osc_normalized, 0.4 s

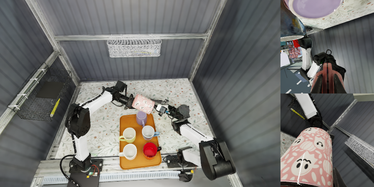R 275 -118 289, 44 88 19, 62 -45 65, 16. L 298 -43 203, -33 -88 -33, 89 -41 20, 16. Camera -142 -37 874, 64 -2 -77, -4 -100 -1

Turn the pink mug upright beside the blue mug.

[0.003, 0.002, 0.004, -0.004, -0.014, -0.012, 1.00, 0.000, 0.000, 0.000, 0.002, 0.004, 0.000, 1.00]
